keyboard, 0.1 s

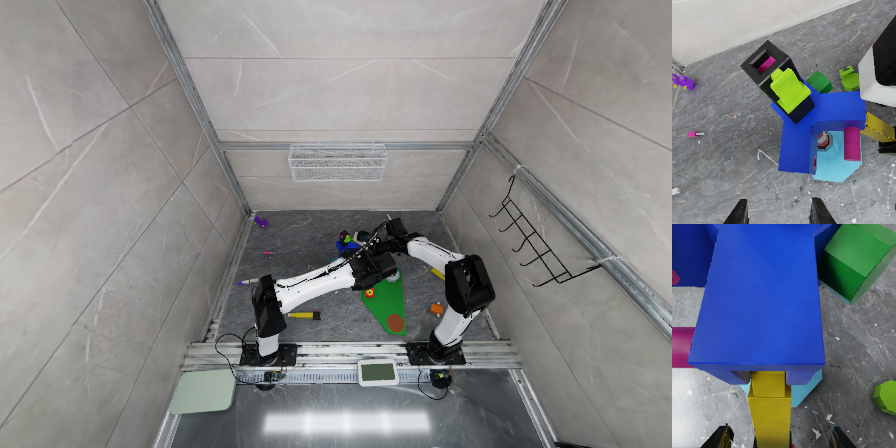R 121 770 478, -78 62 10, 12 -2 99, 57. L 39 644 393, -24 59 77, 92 40 -2, 34. Camera 910, 0 76 65, 100 0 0

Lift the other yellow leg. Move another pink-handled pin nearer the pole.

R> d6 r6 s4 L> a14 f3 w4 q3 l2
